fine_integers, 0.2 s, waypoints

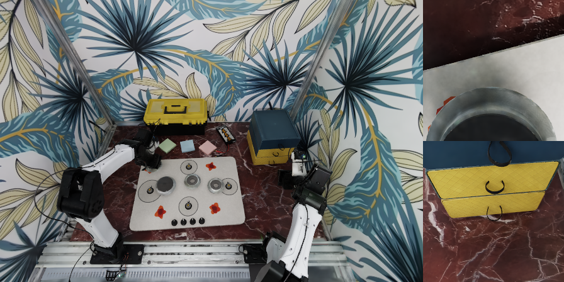R 264 -393 207, 79 -2 -61, -2 -100 1, 75. L 381 218 83, 29 -5 -96, -22 -98 -1, 63. Camera -113 -64 888, 62 -1 -78, -1 -100 1
26378,-39298,20678,27992,-207,13846,7480,38088,21827,8273,30678,-3384,4590,6250

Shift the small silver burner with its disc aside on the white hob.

26377,-39293,20682,27992,-206,13848,7559,38932,14479,9657,29849,-5611,5258,5567
